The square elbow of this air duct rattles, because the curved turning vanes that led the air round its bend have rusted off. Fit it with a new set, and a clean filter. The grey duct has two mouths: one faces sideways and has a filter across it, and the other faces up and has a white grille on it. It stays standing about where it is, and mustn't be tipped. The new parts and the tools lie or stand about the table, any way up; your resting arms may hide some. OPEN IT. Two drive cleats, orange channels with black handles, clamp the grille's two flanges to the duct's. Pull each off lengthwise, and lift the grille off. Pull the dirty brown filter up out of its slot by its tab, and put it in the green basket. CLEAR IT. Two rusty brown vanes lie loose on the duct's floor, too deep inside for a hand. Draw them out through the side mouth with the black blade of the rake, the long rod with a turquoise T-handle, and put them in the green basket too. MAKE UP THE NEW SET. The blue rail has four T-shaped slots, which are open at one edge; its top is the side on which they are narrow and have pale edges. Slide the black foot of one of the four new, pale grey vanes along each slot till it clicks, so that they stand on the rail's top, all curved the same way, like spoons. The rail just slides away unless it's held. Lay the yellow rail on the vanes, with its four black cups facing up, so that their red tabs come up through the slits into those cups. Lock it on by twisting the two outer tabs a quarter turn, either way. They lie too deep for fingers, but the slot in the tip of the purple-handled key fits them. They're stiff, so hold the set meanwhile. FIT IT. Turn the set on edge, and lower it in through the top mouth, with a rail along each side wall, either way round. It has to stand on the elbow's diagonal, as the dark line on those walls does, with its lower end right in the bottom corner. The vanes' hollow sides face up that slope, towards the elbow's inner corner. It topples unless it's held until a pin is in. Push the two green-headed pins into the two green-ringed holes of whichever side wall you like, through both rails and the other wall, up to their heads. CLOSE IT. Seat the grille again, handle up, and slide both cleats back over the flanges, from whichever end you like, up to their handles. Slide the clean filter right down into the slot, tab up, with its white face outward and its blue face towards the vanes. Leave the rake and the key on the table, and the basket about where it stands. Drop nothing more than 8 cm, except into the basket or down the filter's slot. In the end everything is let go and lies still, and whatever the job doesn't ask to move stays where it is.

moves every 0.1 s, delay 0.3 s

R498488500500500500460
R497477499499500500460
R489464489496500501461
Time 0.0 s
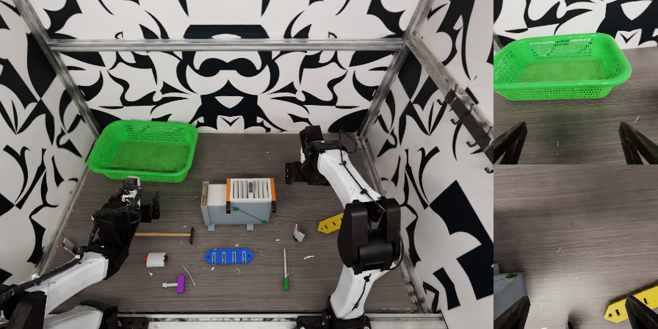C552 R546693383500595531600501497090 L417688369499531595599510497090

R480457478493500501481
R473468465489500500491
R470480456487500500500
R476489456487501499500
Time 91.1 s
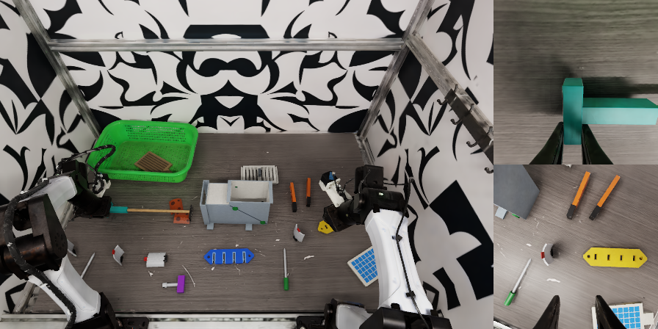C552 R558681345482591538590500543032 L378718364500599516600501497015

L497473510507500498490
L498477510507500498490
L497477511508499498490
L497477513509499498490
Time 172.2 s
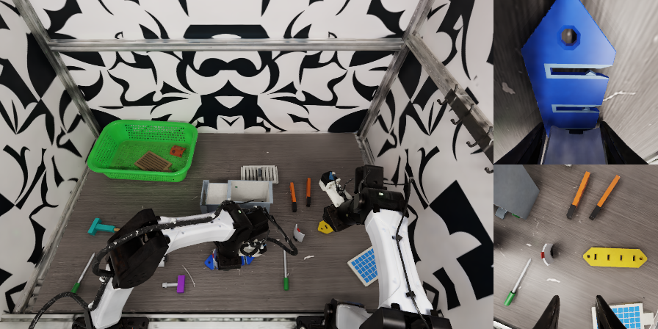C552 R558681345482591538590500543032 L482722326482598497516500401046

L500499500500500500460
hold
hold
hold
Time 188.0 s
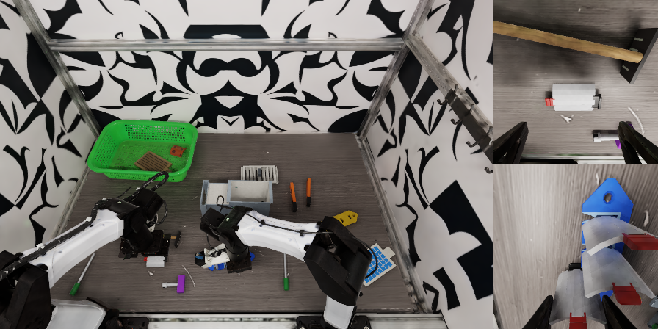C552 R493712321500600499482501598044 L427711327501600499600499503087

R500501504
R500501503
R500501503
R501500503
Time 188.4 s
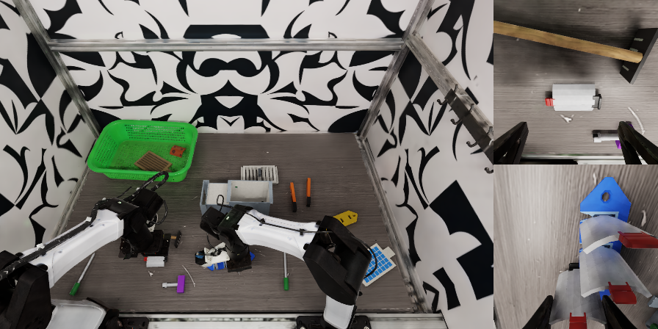C552 R493712321500600499481501598044 L427711327501600499600499503087

R501500502501500499540
R501500502501500499540
R500500502501500500540
R500497498500500501509
R499496496499500501505
R499496496
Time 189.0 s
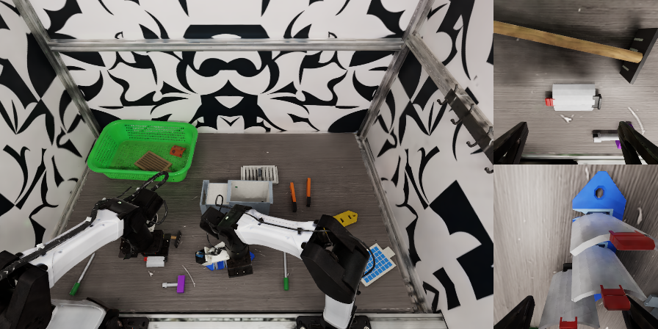C552 R493713323502600502482499598083 L427711327501600499600499503087

R500496496
R500496496
R499497497498499505500
R498498499497498508500
R497501500496497514500
R496504502496496518500
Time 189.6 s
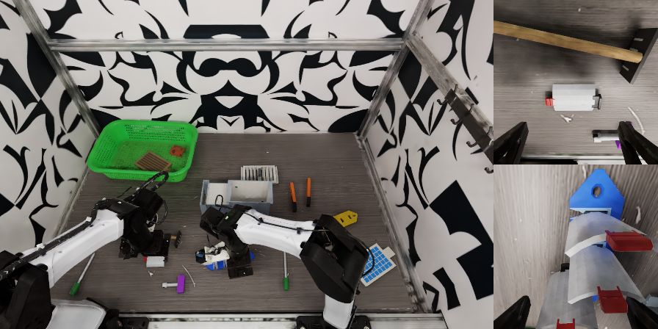C552 R493713323502600502482499598089 L427711327501600499600499503087

R493507502496495520500
R488506503496493522500
R485509503497493520500
R486510502498494516500
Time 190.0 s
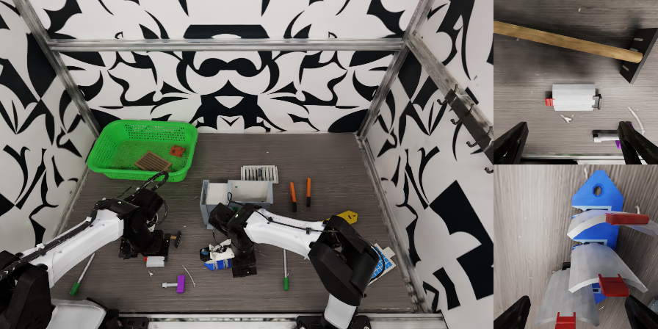C552 R495714323490599497481501598089 L427711327501600499600499503087

R487509501499495513500
R489508500500496509500
R492509500500498506500
R495510500500499504500
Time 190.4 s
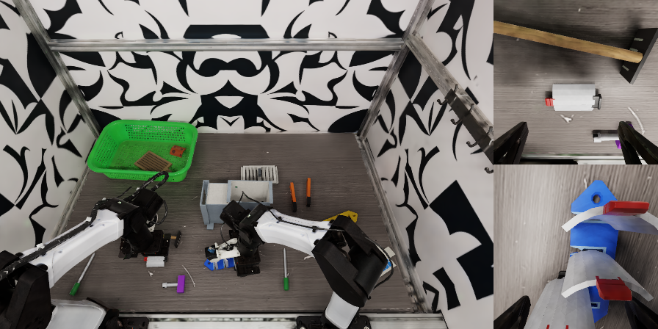C552 R493717324476597493477501597089 L427711327501600499600499503087

R497512499499499503500
R498513498
R498512498
R499511498
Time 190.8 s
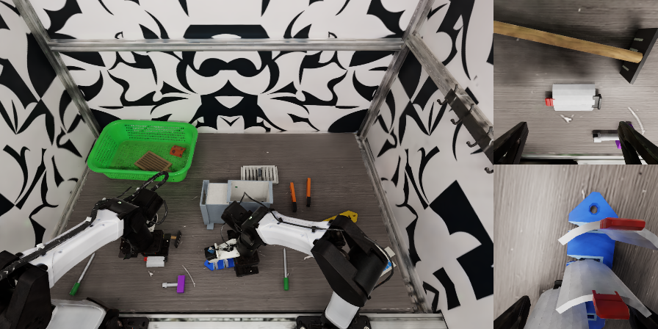C552 R491718325473596494475499597089 L427711327501600499600499503087

R499509498
R500509497
R501509497
R501509497
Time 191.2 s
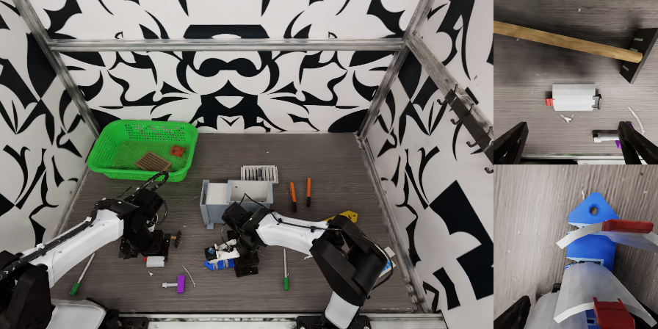C552 R491719325471596495475498597089 L427711327501600499600499503087

R501508497
R500504498
hold
hold
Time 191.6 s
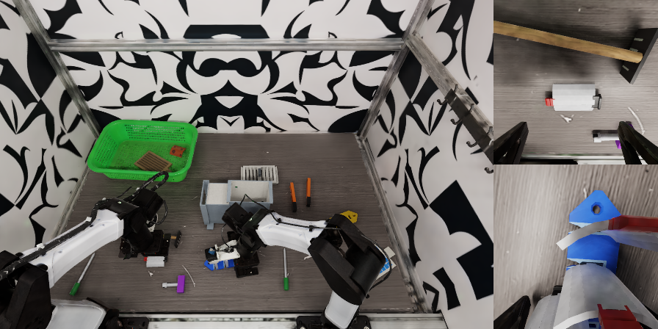C552 R491721324472596493475500597089 L427711327501600499600499503087

hold
hold
hold
R500500500500500500460
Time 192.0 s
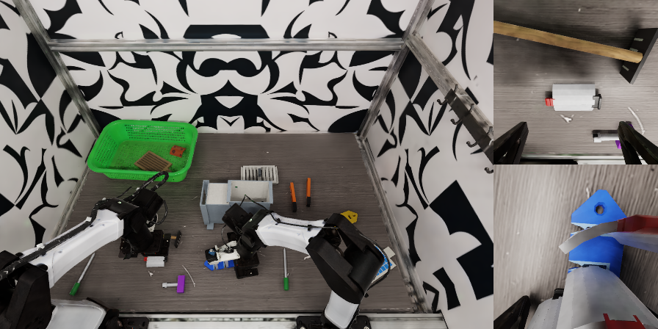C552 R491721324471595492475500597089 L427711327501600499600499503087

R500500500500500500460
R501500500500500500460
R501501499500500499460
R501501499500500499460
R501501499500500499460
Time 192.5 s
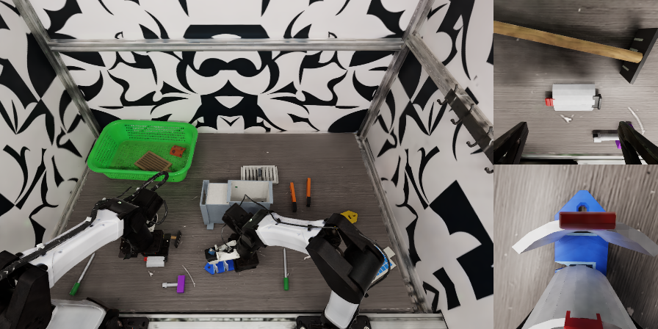C552 R491721324470595493475499597046 L427711327501600499600499503087

R501501499500500499460
hold
hold
hold
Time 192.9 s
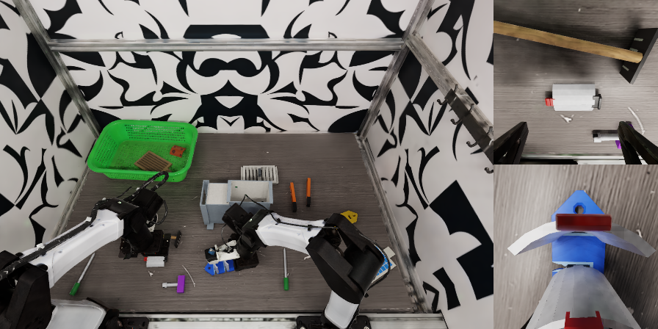C552 R491721324470595493475499597046 L427711327501600499600499503087

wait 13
R501500500500500500517
R501500500500500500517
R501500500500500500516
R498499500
R496497501
R496497501
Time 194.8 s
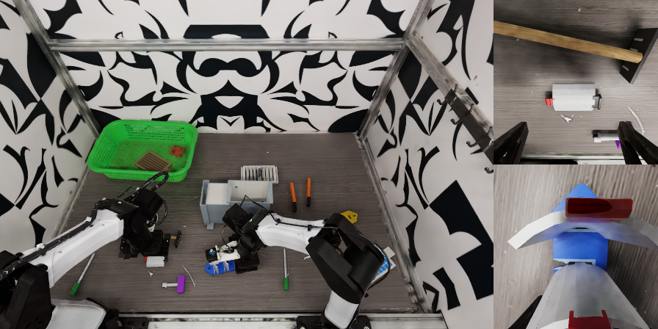C552 R492722324472596493475500597061 L427711327501600499600499503087

R496490501 L501508499
R496483501 L501515499500501501500
R496477501 L501523499
R496470502 L500529497
R494464504502500504500 L499529498
R493462504502500504500 L500526500
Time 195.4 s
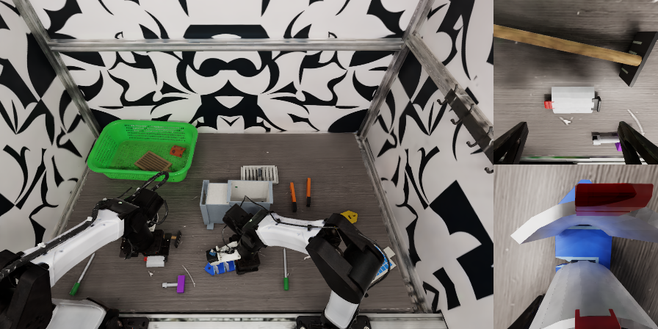C552 R492722324473596492475501597061 L428712327501600500600499503087

R494470503502500504500 L501518501
R495473502501500503500 L501511501
R496475501501500503500 L501507500
R495473502502500504500 L500506498
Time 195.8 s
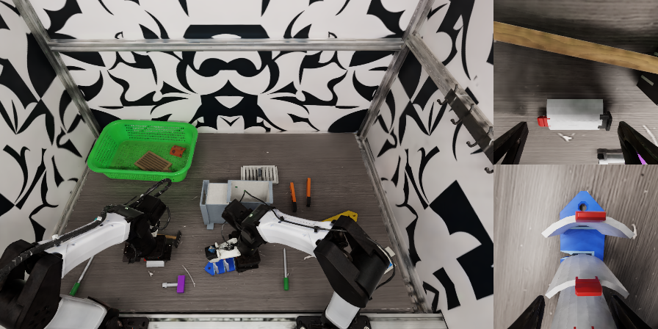C552 R492714324473596492475501597061 L427720327500600498600500503087

R494476503503500504500 L499506496
R494477503503500504500 L499506495
R494477504502500504500 L498505495
R494476505503500504500 L499503497
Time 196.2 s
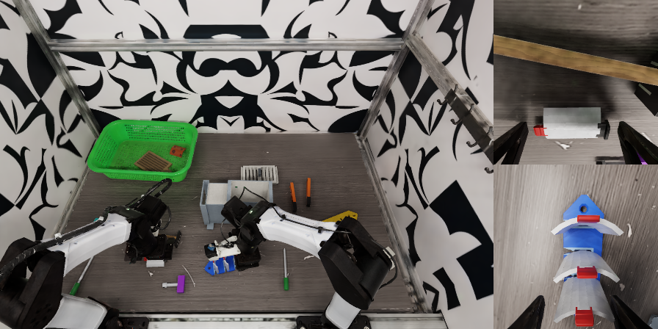C552 R493711323474596491475502597061 L428721328501600500600499503087

R494475505503500505500
R494476503503500505500
R494479503503500505500
R493481503503500505500
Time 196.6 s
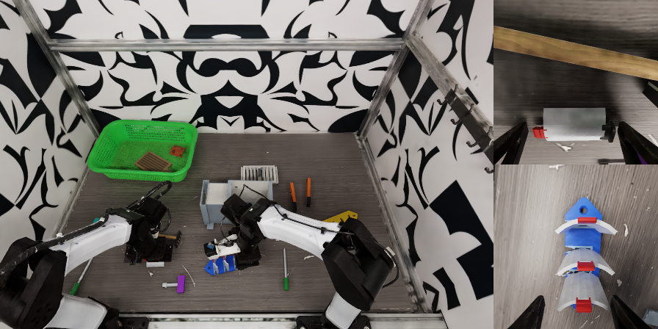C552 R493709324475596491475503597061 L427722327500600499600500503087

R493483504503500505500
R493483505503500505500
R493483505503500505500
R492483505503500505500
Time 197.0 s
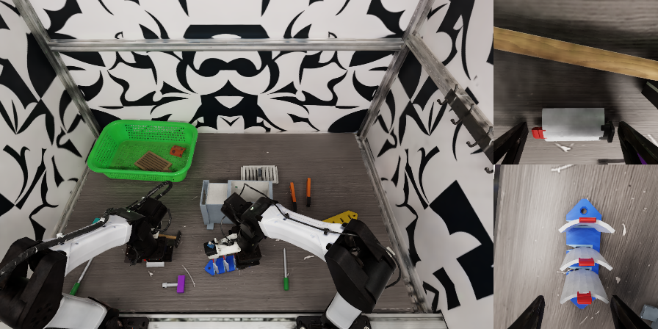C552 R493708323475596491475503597061 L428722327500600499600500503087

R493486504503500504500
R496492501501500503500
R499498500
hold
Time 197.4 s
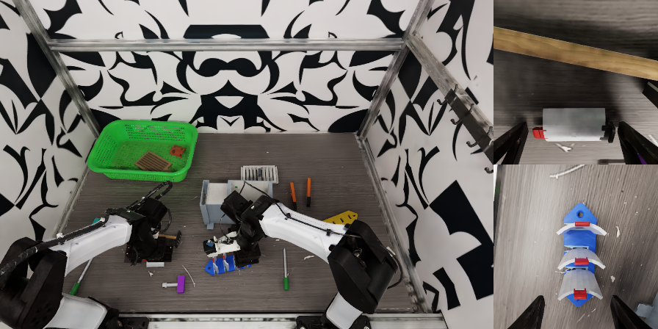C552 R491704325472596493475500597061 L427722327500600499600500503087

R499501498
R499501498
hold
hold
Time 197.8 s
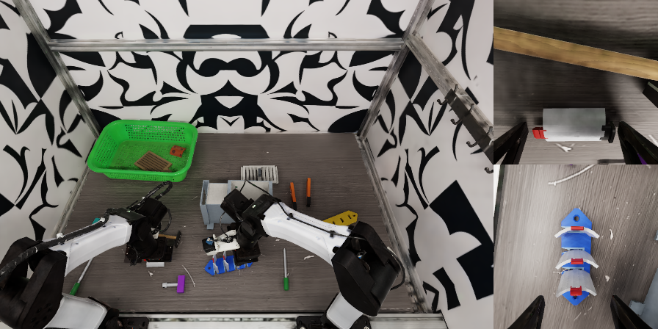C552 R491704325471595493475499597061 L427722327500600499600500503087

L500500500500500500460
L500500500500500500460
L500500500500500500460
L500500500500500500460
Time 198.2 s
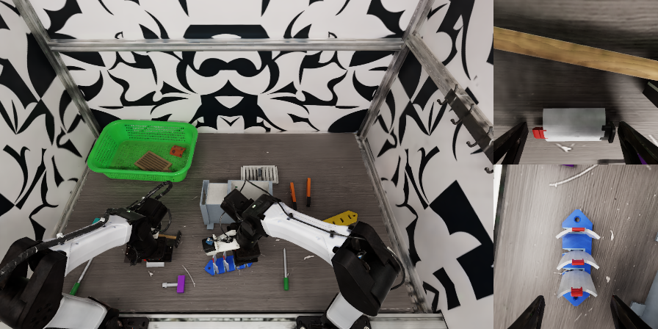C552 R491703324471595493475499597061 L427722327500600499600500503070

L500500500500500500460
hold
hold
hold
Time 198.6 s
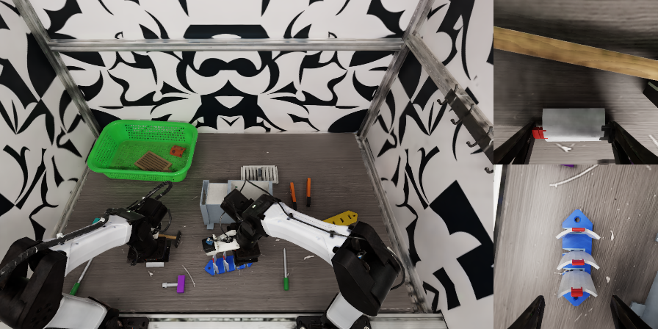C552 R491703324470595493475499597061 L427722327500600499600500503071

hold
R508492507500505500517 L503489502502503500490
R516484514499510501517 L507478505503507499490
R526478520499514501509 L510474507505512498490
R531473523499516501500 L512472511507515496490
R531474521499516501500 L512476511508516496490
R534477517498516500500 L513480510508518496490
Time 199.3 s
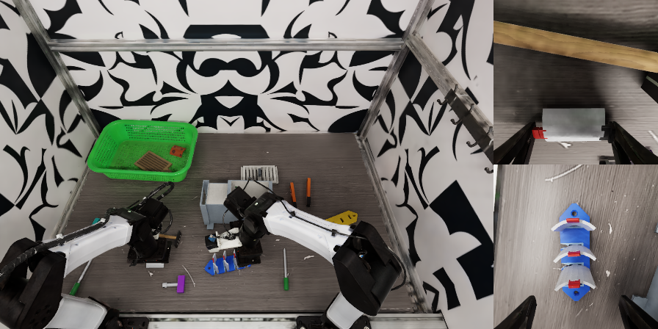C552 R494703327471595493481501598078 L428720326499600499600501500071

R536479514498517499500 L515481511508519496490
R533481511498515499500 L515482512508518496490
R534480511499516500500 L516481513510519495490
R536481510500517500500 L517481514511520495490
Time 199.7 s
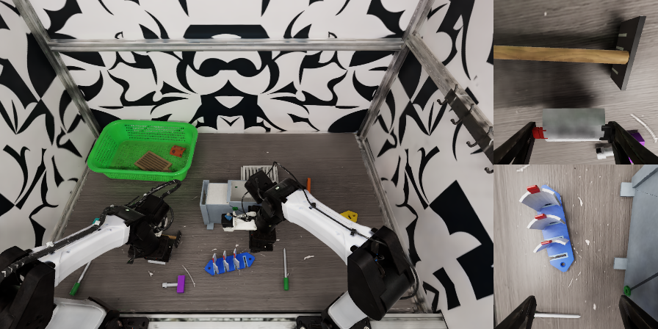C552 R506696335470595498502503600078 L431716328502600505598499483071

R531484508500515500500 L517482514511518495490
R533483506500517500500 L519483515511519495490
R535484506500518499500 L520483516512521494490
R529486505501515499500 L518484516511518494490
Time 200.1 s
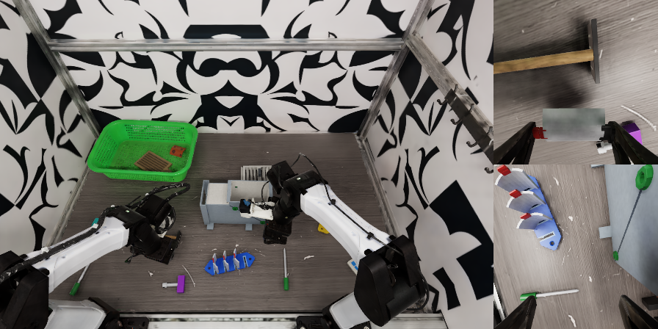C552 R516691339470595502519504598078 L434713328504600508595499468071

R531485504502517499500 L520482517513519494490
R534485504503519499500 L523482516513522494490
R540486503503523499500 L526481516515525493490
R544488502504525499500 L526481516515526493490
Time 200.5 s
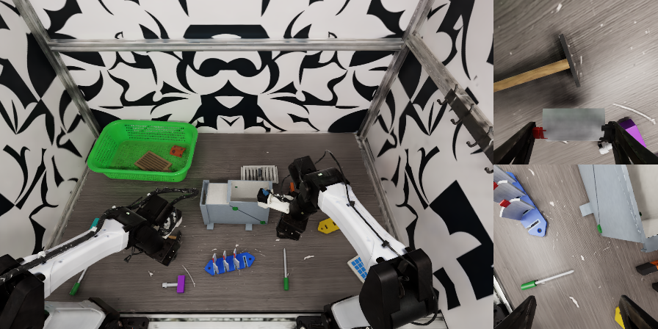C552 R527688341471595507538505592078 L437712330508599513587500451071

R541492499503525499500 L526481515516526493490
R539496497503525498500 L527482513516527494490
R537498498503525499500 L527483512516527494490
R536499499504525499500 L527484510515527494490
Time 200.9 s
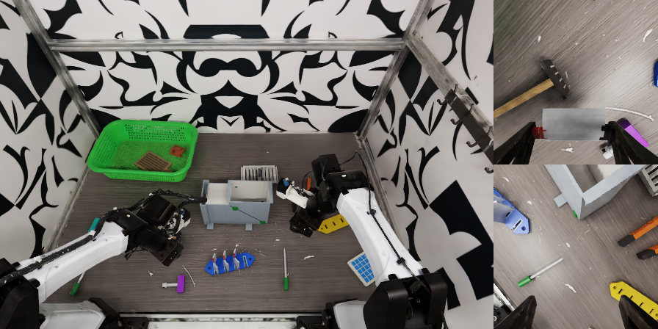C552 R539682343472594519560501580078 L442709332514597521574504433071

R535500502505525500500 L527483509515527494490
R534500506507525500500 L528482509516527494490
R522499511507517502500 L528481509517527494490
R511498516506509504500 L528481508517527494490
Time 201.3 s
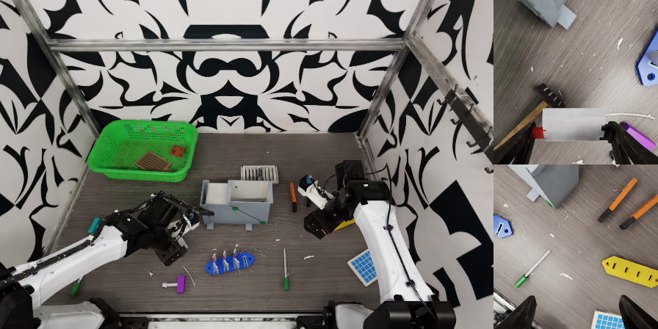C552 R549681342476593527577501564078 L447707334520594527558511419071

R492498515506495505500 L528480508517527494490
R477498513505485506500 L529480507518527494490
R468498510505478507500 L529479506518527494490
R464497509505474507500 L529478505519526494490
